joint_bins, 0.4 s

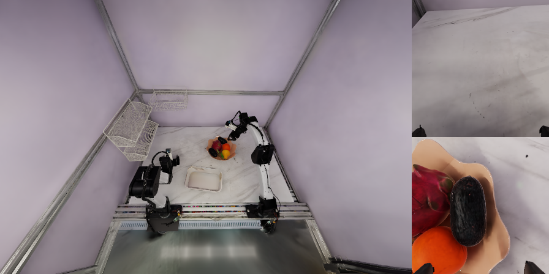R joints 7 145 149 -79 -28 -48, 519 -154 129, 17 49 -86, 86 -49 -11, 74. L joints 0 92 16 52 -7 3, 366 327 60, 90 13 -42, 10 -99 -8, 93. Camera -130 68 890, 64 -2 -77, -1 -100 2

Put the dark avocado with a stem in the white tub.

128 128 128 129 126 127 204 128 128 128 128 128 128 255
